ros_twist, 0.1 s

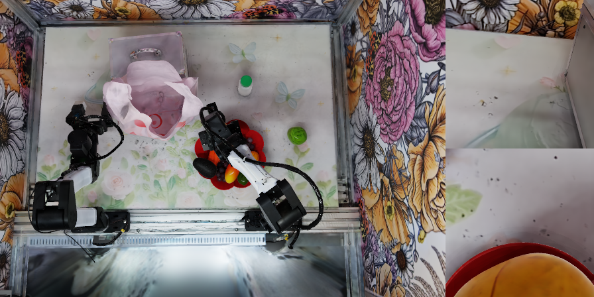R 309 -114 80, 40 14 -91, 32 -95 0, 93. L 395 321 120, 96 6 -26, 7 -100 4, 94. Camera 36 -125 1410, 16 0 -99, -1 -100 0

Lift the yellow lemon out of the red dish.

right_twist: {linear: {x: -0.004, y: -0.001, z: -0.003}, angular: {x: -0.01, y: 0.02, z: 0.01}}
right_gripper: {position: 0.094}
left_twist: {linear: {x: 0.000, y: 0.000, z: 0.000}, angular: {x: 0.00, y: 0.00, z: 0.00}}
left_gripper: {position: 0.094}
